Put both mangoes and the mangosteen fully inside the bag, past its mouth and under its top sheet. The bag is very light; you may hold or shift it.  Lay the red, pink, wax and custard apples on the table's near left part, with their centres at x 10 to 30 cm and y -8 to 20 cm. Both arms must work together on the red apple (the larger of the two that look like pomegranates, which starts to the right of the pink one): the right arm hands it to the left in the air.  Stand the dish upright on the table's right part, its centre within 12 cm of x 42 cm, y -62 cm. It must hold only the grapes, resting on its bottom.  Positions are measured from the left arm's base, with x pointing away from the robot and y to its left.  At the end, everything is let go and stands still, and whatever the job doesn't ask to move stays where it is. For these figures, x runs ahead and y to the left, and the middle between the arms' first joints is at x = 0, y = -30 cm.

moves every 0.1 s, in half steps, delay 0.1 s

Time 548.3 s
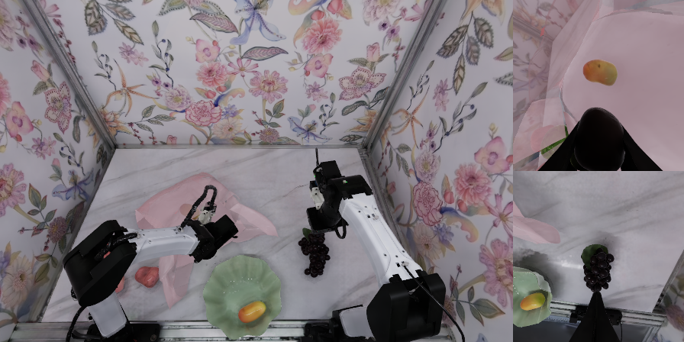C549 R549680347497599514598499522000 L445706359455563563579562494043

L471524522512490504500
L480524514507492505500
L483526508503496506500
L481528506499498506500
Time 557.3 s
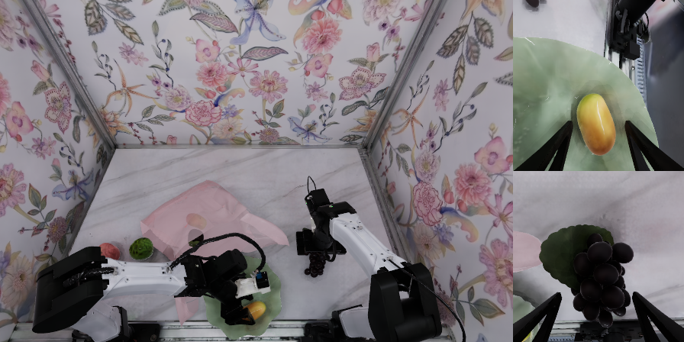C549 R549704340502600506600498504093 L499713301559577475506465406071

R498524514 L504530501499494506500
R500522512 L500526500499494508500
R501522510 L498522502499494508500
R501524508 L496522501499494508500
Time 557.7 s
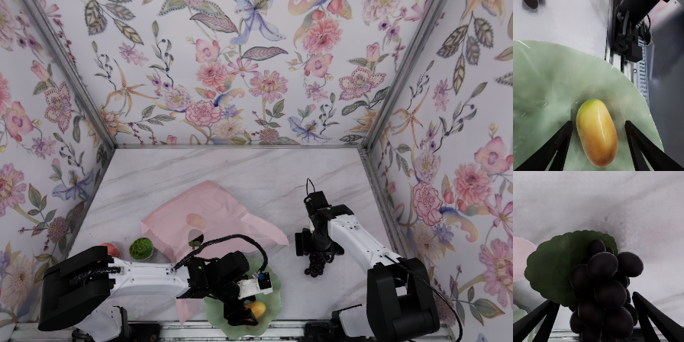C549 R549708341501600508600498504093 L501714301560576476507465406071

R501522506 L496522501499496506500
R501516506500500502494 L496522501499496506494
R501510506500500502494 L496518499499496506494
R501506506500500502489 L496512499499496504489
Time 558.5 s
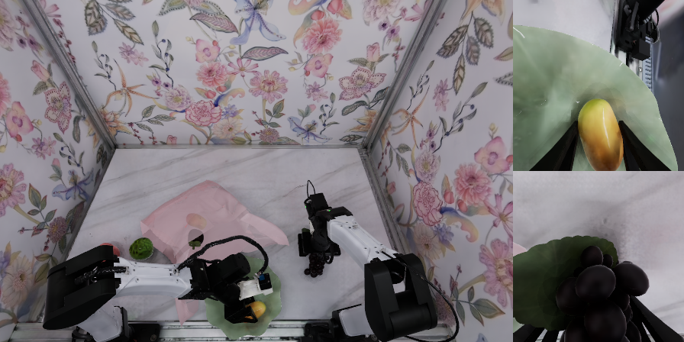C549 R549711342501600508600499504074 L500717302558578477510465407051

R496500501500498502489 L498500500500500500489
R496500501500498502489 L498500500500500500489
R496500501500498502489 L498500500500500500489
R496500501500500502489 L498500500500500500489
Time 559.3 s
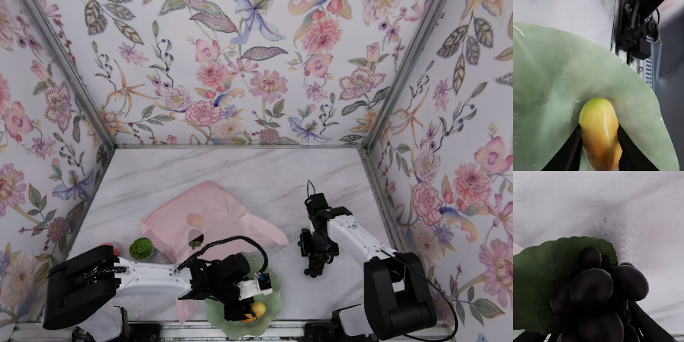C549 R549711342501600507600499504065 L500717301558578477510465407039

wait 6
L506478501
L512454502
R496478501 L516416504504490501500
R496456501 L522378505508480501500
R488422496 L515356508514468500500
R485392490 L502358512516458502500
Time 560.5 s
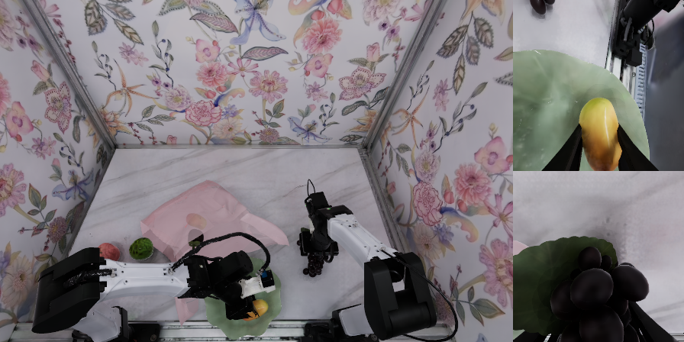C549 R548709342499600506600501504065 L502707301558579481514467407038

R469380472 L471384520515450508500
R457380454501504494500 L450406530515446512500
R449410439497508494500 L432428540515448512500
R450436433495512491500 L426440543515452510500
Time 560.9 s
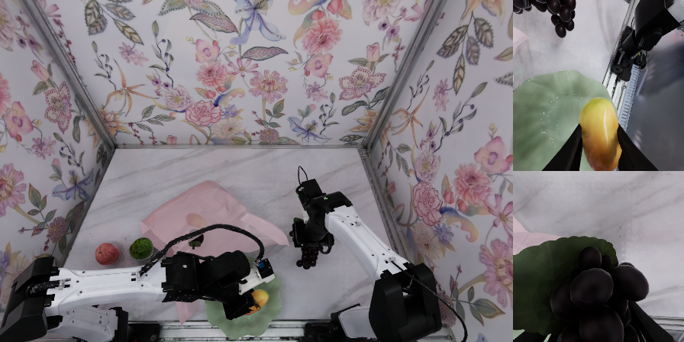C549 R539693341496599509600503509065 L499690302559581499533475409038

R462456439495514491500 L428448541513458506500
R459466444499516492500 L426452541514460504500
R456470452503516492500 L424456541514460504500
R453476456507516493500 L422462540514462504500
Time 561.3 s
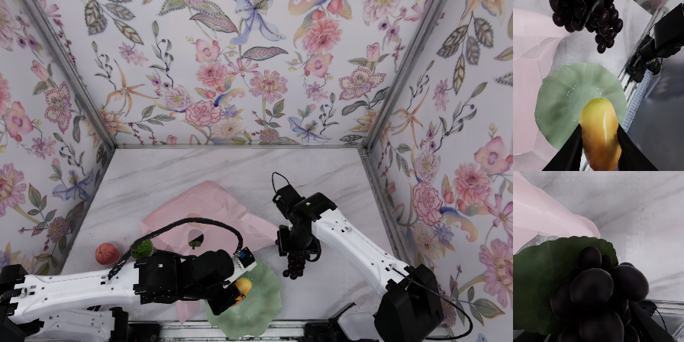C549 R528689332497600504599503511065 L489683306554583515551482416038

R453478460507516493500 L418466542515462506500
R450480465509518491500 L412470543515460508500
R451480470509518491500 L412474543513462508500
R449484471509518491500 L410476545513460508500
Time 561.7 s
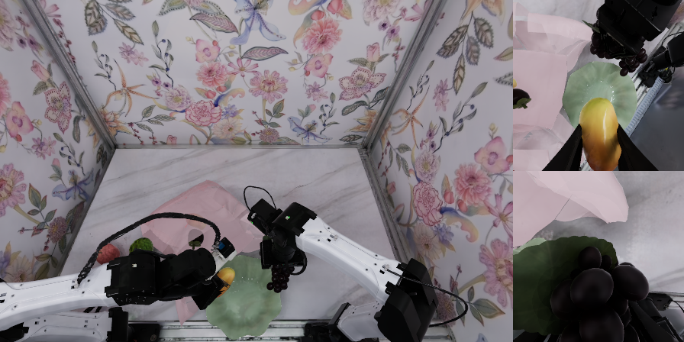C549 R516688323497600503599503511065 L478677310550582528564487424038

R449486471511518493500 L408474545515460508500
R451486474511516493500 L410476541515462510500
R452502478513516494500 L412476541515462510500
R454516482513516496500 L412474541513462510500
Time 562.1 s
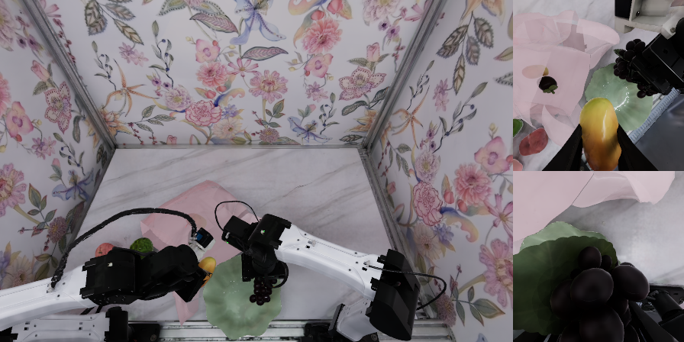C549 R505689316499600503599501510065 L466674314542581541576493436038

R456528484513514496500 L416470540513464508500
R463542493514514498500 L425468533513468506500
R474550501514512498500 L440466529514474504500
R487554506514512498500 L453468524512478502500
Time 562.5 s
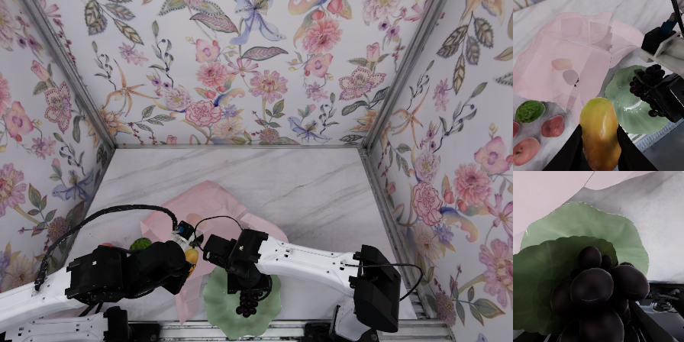C549 R496695310499600502600500509065 L455672318532581549585498448038

R495538511514510498500 L465470522510484499500
R498530516514508498500 L476472515510488499500
R500524518514508498500 L484472512508492499500
R506526517515506496500 L489474511508494499500
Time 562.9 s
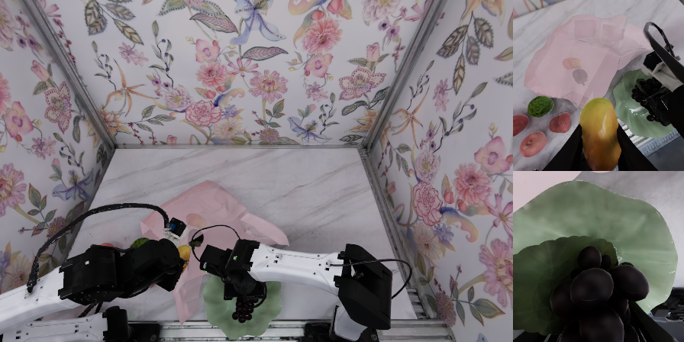C549 R494703309499600502600500506065 L451671320528580553588501453038

R510522515515506496500 L491474509506494497500
R510516515515506496500 L493476509506494497500
R510512515513506496500 L493476509506494497500
R510512517513504496500 L493478507506496499500
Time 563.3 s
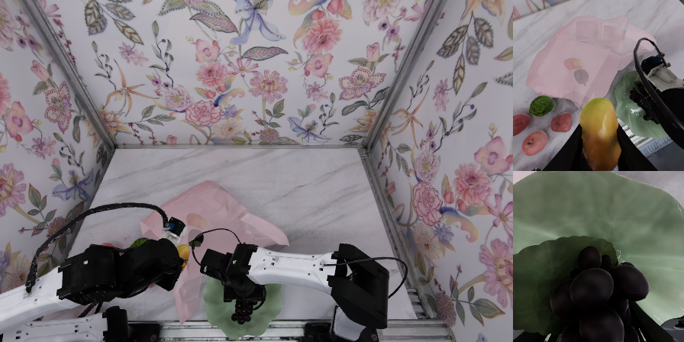C549 R493707309499600503600501506065 L451670320527580554588501453038

R514514516513504494500 L493486505
R516514514513504494500 L496494503
R516508514513504494500
R514504516513504494500
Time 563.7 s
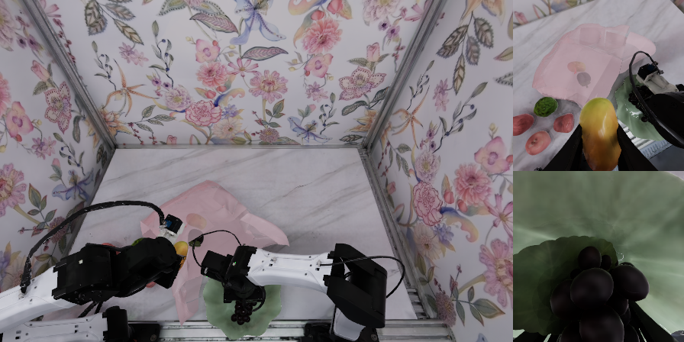C549 R493709309498600503600501506065 L450668321527578556589502455038

R514502516513504494500
R514502516513504494528
R514502516513504494528
R516502514511504493517
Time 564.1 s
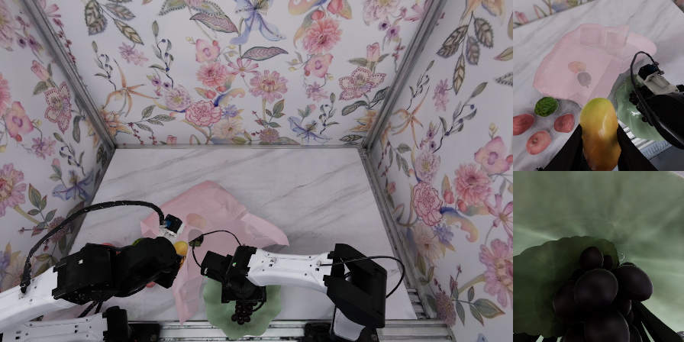C549 R493710309498600504600502506084 L450668321527578556589502455038

R517500512509504493500
R513498510507504495500
R507496505504502497500
R506498503
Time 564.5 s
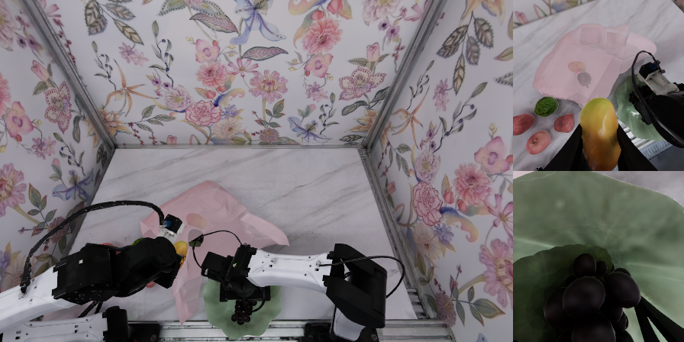C549 R494710311500600508600500504092 L450668321527578556589502455038

R504498501
hold
hold
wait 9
R501472496
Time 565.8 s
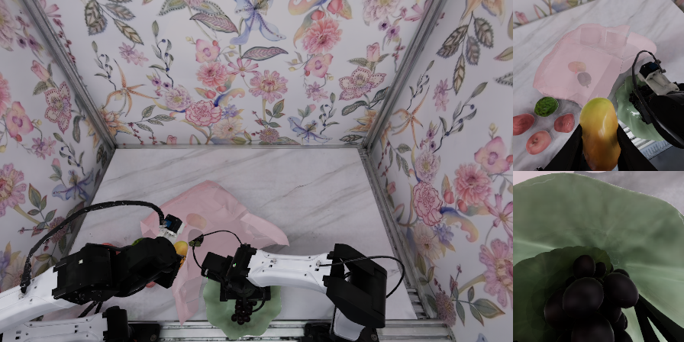C549 R494710311501600509600499504092 L450668321527578556589502455038

R501448494
R503404490499500504500
R499370490501500510500
R526388489499502526494
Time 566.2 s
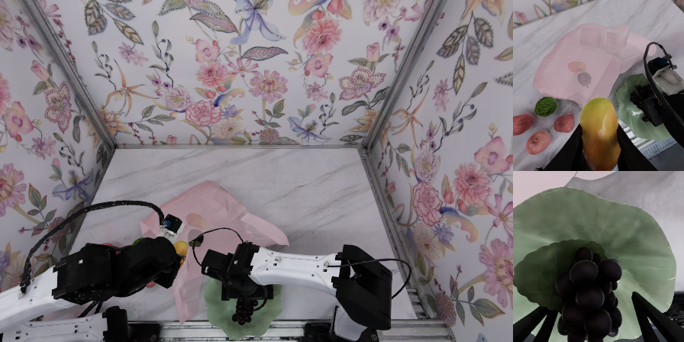C549 R496702310502600508600498504092 L450668321527578556589502455038

R554422487495502536494
R555466483492502529491
R552480487490500533489
R542484489489496541489
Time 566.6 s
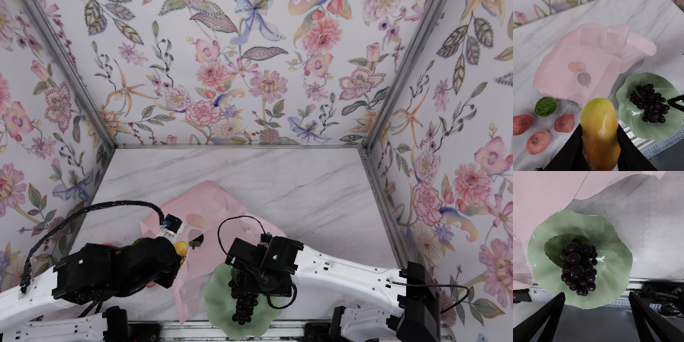C549 R506689309488599510599512501082 L450668321527578556589502455038

R527488491491494537492
R523482493492492545489
R519486492492488547489
R515492494493490541493
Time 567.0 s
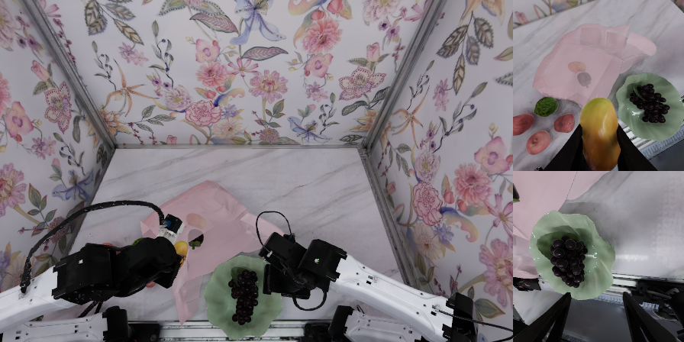C549 R518688308473596507596528496066 L450668321527578556589502455037

R505494493497488542489
R495500489497482540489
R497510494495486538494
R490502499499484536500
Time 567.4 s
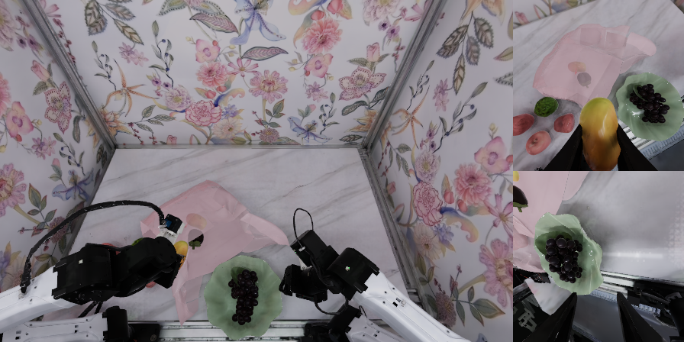C549 R526690307458591506590542492052 L450668321527578556589502455037

R480492497502482533500
R478490499504482529495
R480492499505484527495
R484494502503488527500
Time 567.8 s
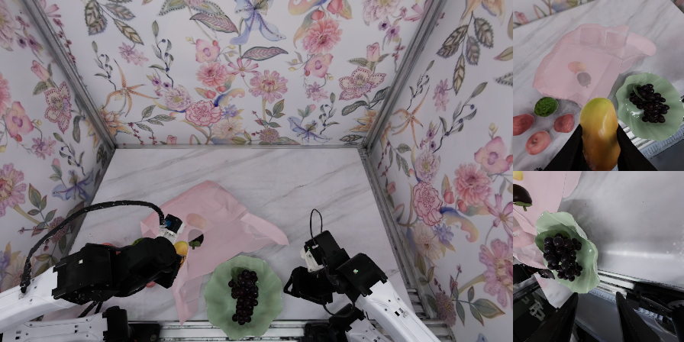C549 R528692306450587504586550493049 L450668321527578556589502455037

R486496502503488527500
R484494502505488527500
R482490502505488523500
R477484503506486519500
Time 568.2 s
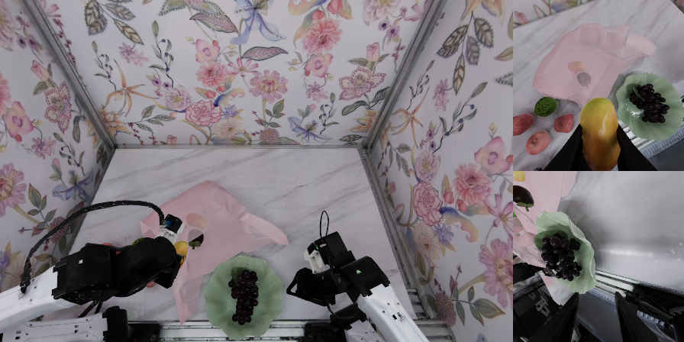C549 R530694306446584503583555492048 L450668321527578556589502455037

R475482505506488517500
R477482505504490517500
R479484507504492515500
R479484507504492515500
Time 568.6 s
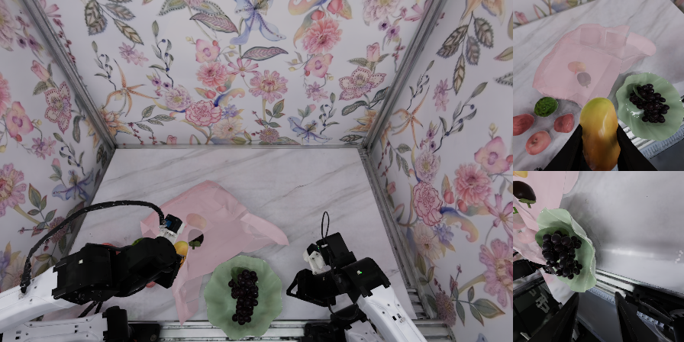C549 R529694306444583502582556494048 L450668321527578556589502455037

R481486508504494513500
R485488510505496511500
R491490509503498506500
R495494507
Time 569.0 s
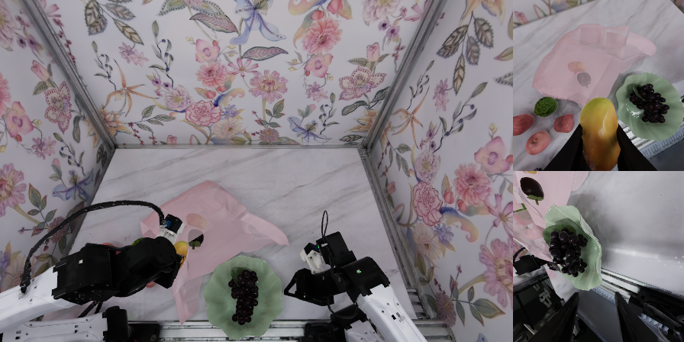C549 R527693306440580501580560497048 L450668321527578556589502455037

R498496504
R499496504
R500496502
hold
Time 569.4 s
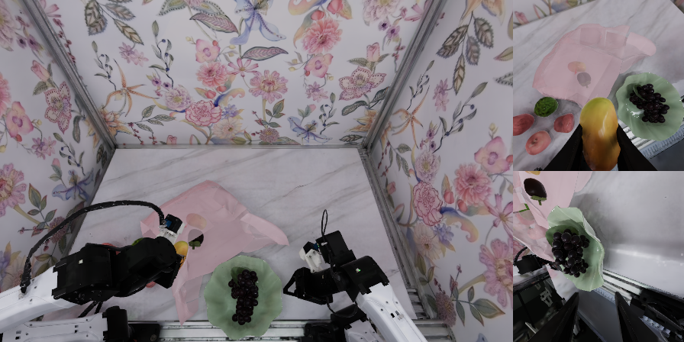C549 R527693306439579501579561497048 L450668321527578556589502455037

hold
hold
hold
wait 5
R489520507500498498500
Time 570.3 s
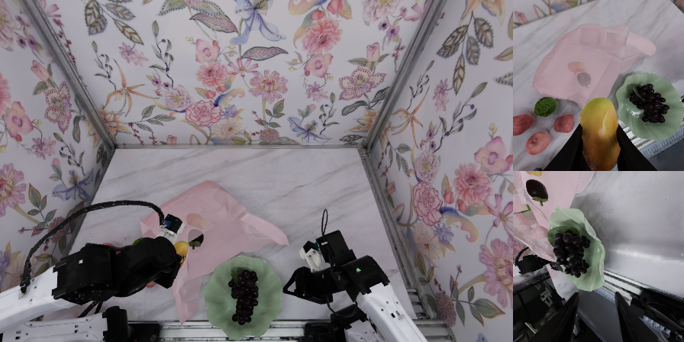C549 R527692307438579502579562497048 L450668321527578556589502455037

R476538513500494498500
R468554514500494498500
R470564512
R476556513
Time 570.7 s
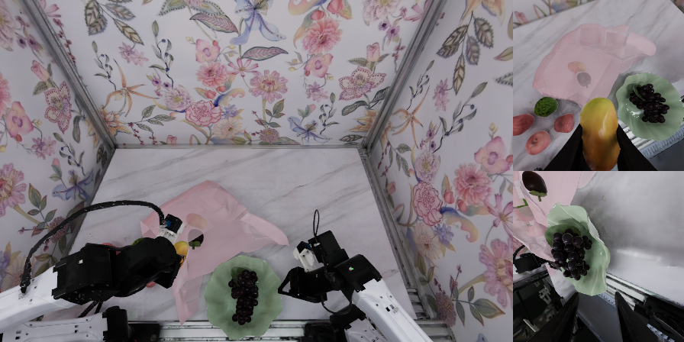C549 R523696307438579498579562500048 L450668321527578556589502455037

R480544516
R486534514
R489532511
R491532507
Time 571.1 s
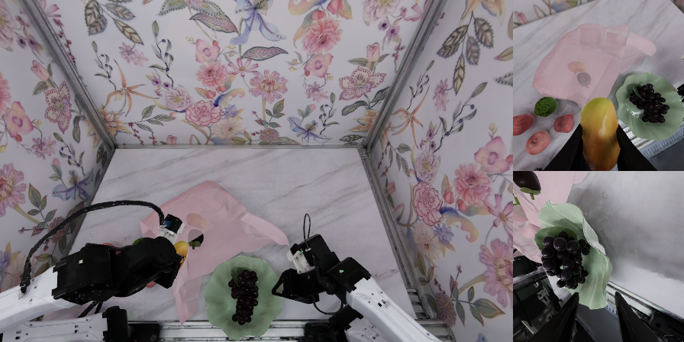C549 R520700308438578499578562501048 L450668321527578556589502455037

R494534503
R494534503
R494534503
R494532503
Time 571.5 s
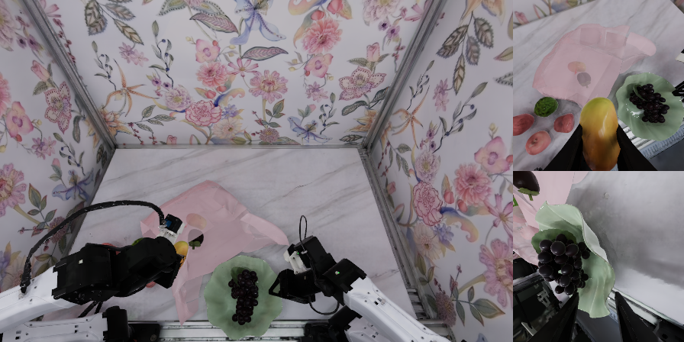C549 R517703309438578500578562500048 L450668321527578556589502455037

R500528502501502496492
R502524502501502496492
R506520501501500496484
R506522499501500496484
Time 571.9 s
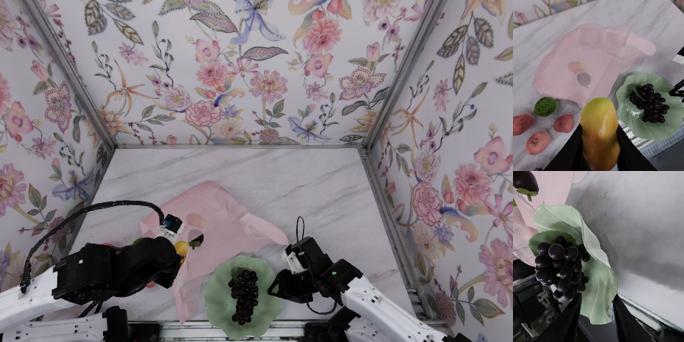C549 R516704309437578500578563500037 L450668321527578556589502455037

R506522497501500496484
R506520497501500496484
R504514499501500496486
R502508500500500498490
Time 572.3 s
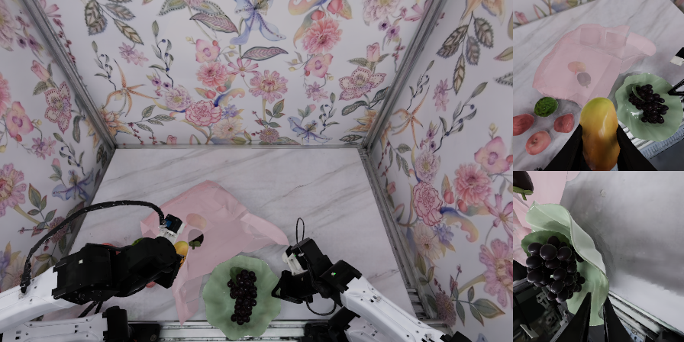C549 R517706309438579500579562500012 L450668321527578556589502455037

R500504500500500500493
hold
R500502498 L500500500500500500504
R502502498
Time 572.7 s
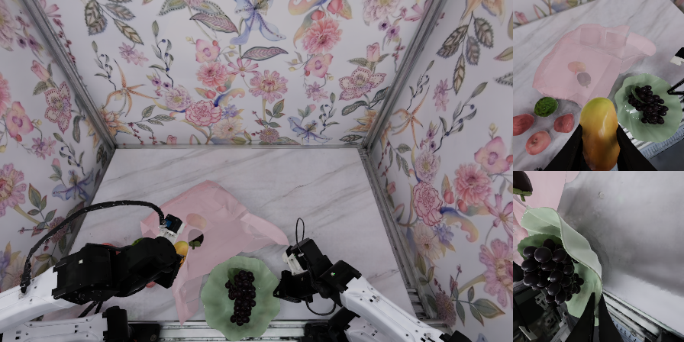C549 R517706309439579500579561500004 L450668321527578556589502455037

R502502498
hold
R501502496
R501502496
R502502496
hold
hold
R501502496
R501502496
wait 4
R508476501
R512452504500502498497
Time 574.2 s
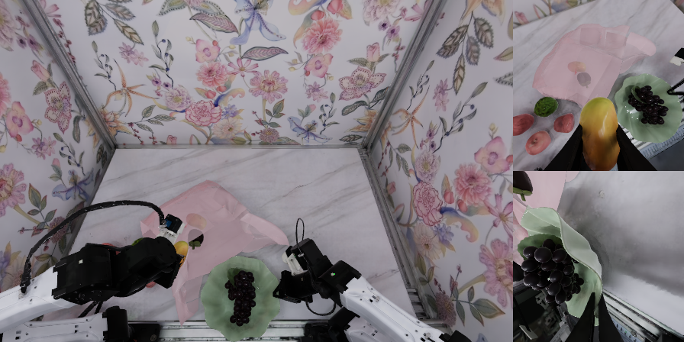C549 R517706309438579500579562500004 L450668321527578556589502455037

R525428507500504498497
R532406518504508502497
R533396526507510505497
R541404525507506509497
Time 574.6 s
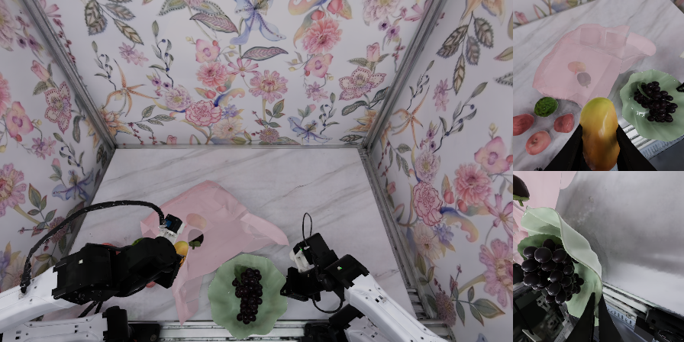C549 R523700310443582501582557494004 L450668321527578556589502455037

R550418521505504509497
R554430517503502510497
R555442513502496512497
R555448515504494515497
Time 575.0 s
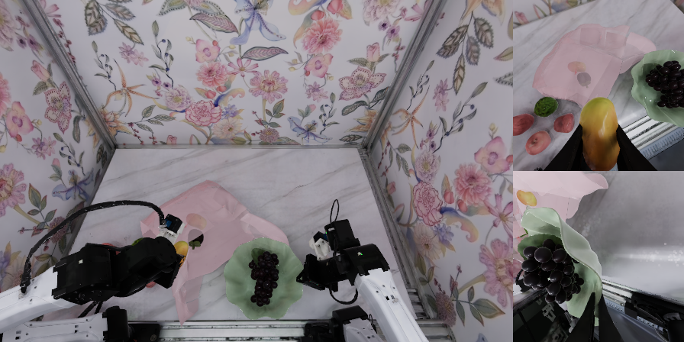C549 R534692315445583508582556485004 L450668321527578556589502455037

R556452517508492515497
R554454523510494515497
R553456529512494514497
R552458533512498514497
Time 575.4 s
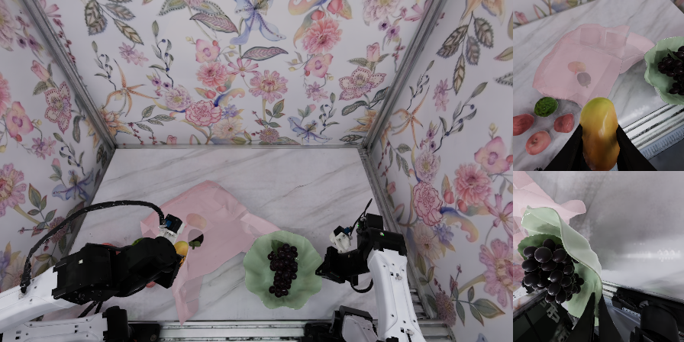C549 R547689319445583509581556480004 L450668321527578556589502455037

R553462543512504514497 L510504499502496496500
R552468551511510511497 L523506497505492493500
R551470555509514509497 L531510498507486491500
R548476565509520509497 L543514497512478487500
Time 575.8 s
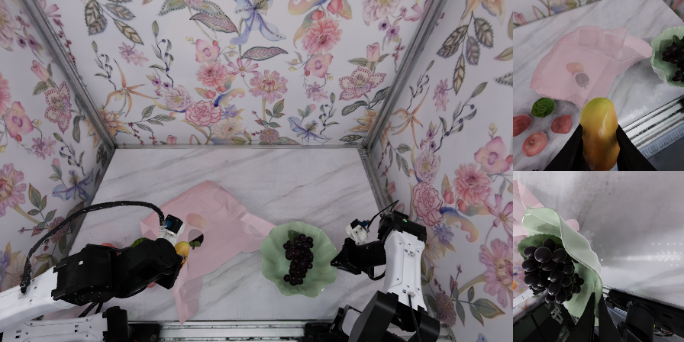C549 R559688325443582512578558477004 L452667320529577557589499455037

R547482575509526507497 L550524502514470486500
R542484578509530507497 L552528505516468484500
R537488589509536507497 L554530507519462480500
R534490599509542507497 L556528507523458477500
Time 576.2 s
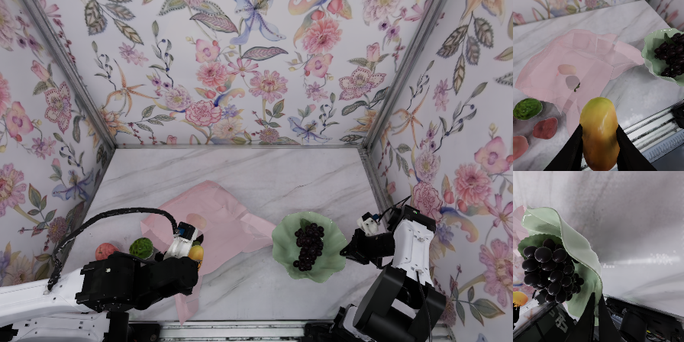C549 R567690334446582518576557470004 L462671318529573562592496462037

R525488592511540509497 L545522508521462477500
R522490598511544509497 L539530513523460475500
R519494603513546510497 L532538518526458473500
R513490590513538510497 L520536515523466479500
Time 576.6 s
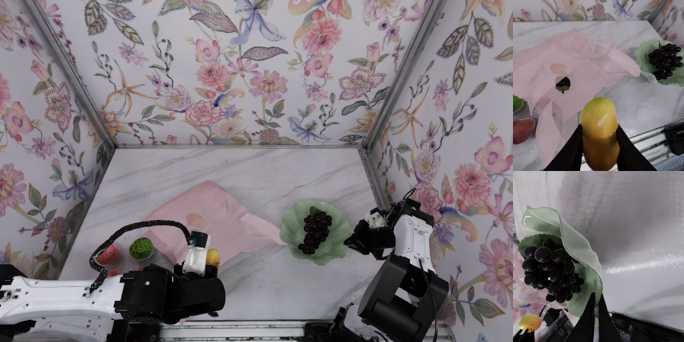C549 R572694344451583527571556456004 L472675317525565571596489476037

R511504586513540512497 L512548520523464477500
R513518584511544511497 L505556525528460473500
R510536580511544511497 L496574532530458474500
R512542578511544507497 L488586533530458474500
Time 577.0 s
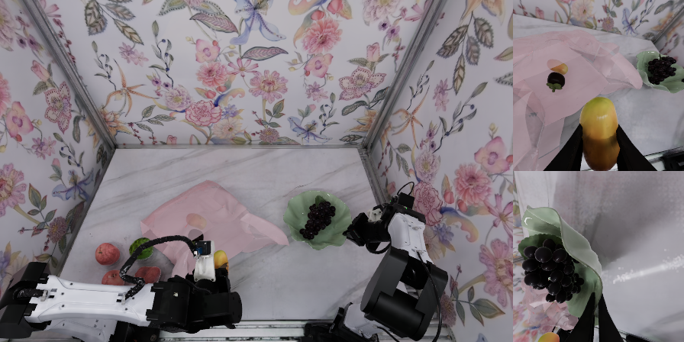C549 R574699353456583536561556444004 L476684319519556580598480491037

R516524567514534504497 L483558526525468477500
R517512557514524502497 L482552530528468473500
R518510547514518500497 L482552532528468473500
R514510536510512501497 L476554531525470481500
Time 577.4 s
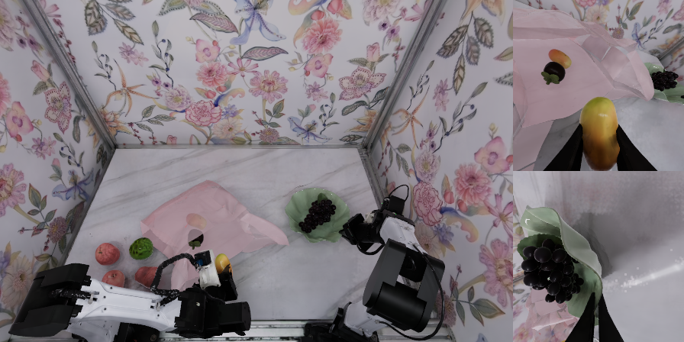C549 R575706358460581543552558437004 L477696322512547587595468504037

R511506528508508501497 L474550533524472485500
R511502522504506499497 L474536531522476485500
R510502517504506497497 L474532531522478489500
R510500515502506496497 L470530526519480494500
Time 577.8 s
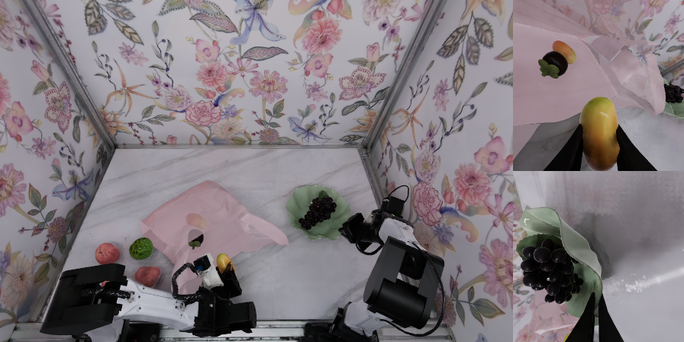C549 R575707360460579546549561438004 L477705326506540592589457513037

R510500513502506496497 L471524520516484498500
R510500513502506496517 L472518517516486500500
R509500511502504496517 L472514515516488502500
R507502509500502498513 L470516514514488504500
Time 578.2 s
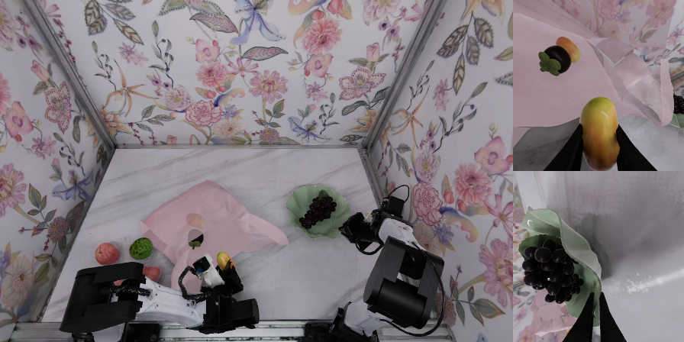C549 R576707361461579547549561438013 L477709329501536593585451518037

L470516514513490506500
L470516512513490506500
R498494502 L470512510513492508500
R498492502502500500523 L471510506511494511500
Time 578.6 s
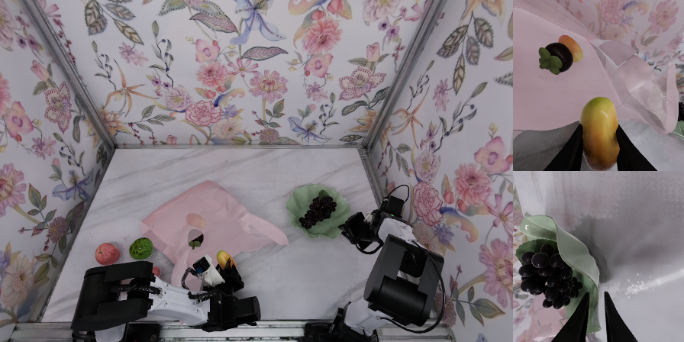C549 R576708361462580547549560437020 L477711331499534594583447520037

R500492502502500500523 L471506502509494511500
R500492502502500500512 L469504502508496513500
R500492502 L470504500508496515500
R500492502 L470504500508496515500
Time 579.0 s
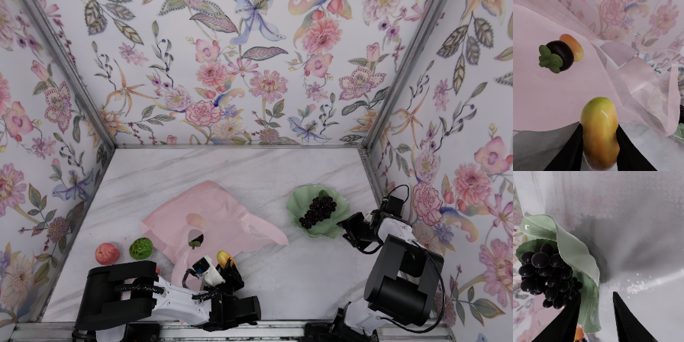C549 R576708361462580547549560437042 L477712331498533594581446520037

R500494502 L472506500506496515500
R500494502 L478506499504498513500
R500494502 L486502498503500508500
R500494502 L494500499
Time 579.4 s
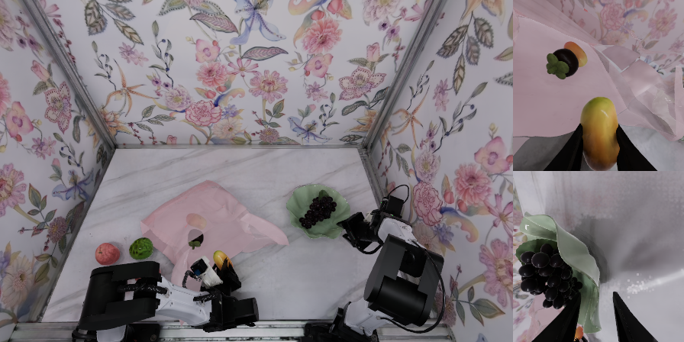C549 R576708361462580547549560437042 L474712332495530595584450520037

R500494502
R500496500
hold
hold
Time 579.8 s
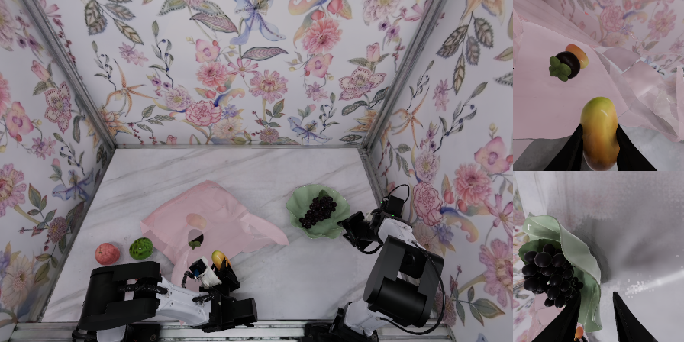C549 R576707361463580547549560437042 L473712332495529596585451520037

hold
R507480489 L502502518498492500500
R517462478 L499506538496484499500
R522442469 L496508564496478498500
R527432461 L492506580495476495500
R518440458498494502500 L494506576495480495500
